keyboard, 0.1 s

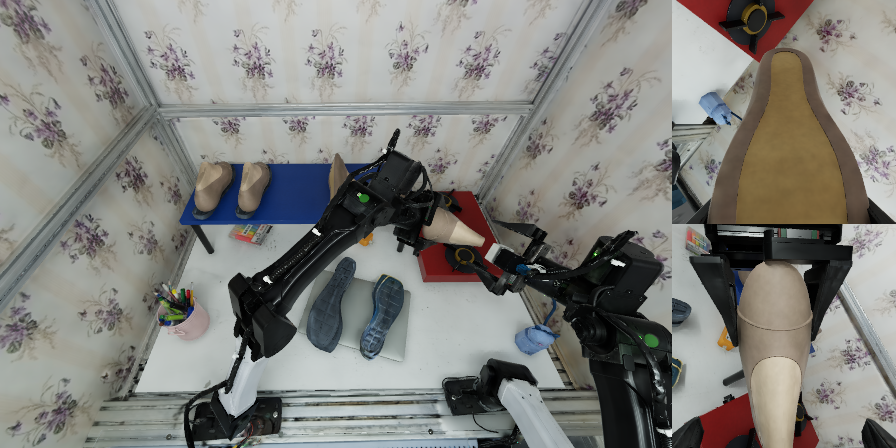R 303 436 315, -56 26 79, 40 -75 53, 94. L 228 455 383, 82 54 18, 29 -67 68, 75. Camera 789, 1 76 65, 100 -1 0

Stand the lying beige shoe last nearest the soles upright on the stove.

L> r1 x42
